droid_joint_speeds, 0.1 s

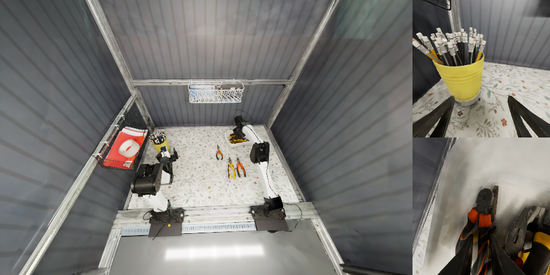R joints 9 157 150 -60 11 67, 602 -242 34, 38 -13 -91, -81 -51 -27, 25. L joints 1 99 19 70 -11 -3, 401 344 117, 96 21 -16, 22 -97 4, 89. Camera -119 76 884, 64 -2 -77, -4 -100 0

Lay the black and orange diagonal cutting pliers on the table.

[0.00, 0.00, 0.00, 0.00, 0.00, 0.00, 0.76, 0.00, 0.00, 0.00, 0.00, 0.00, 0.00, 0.00]
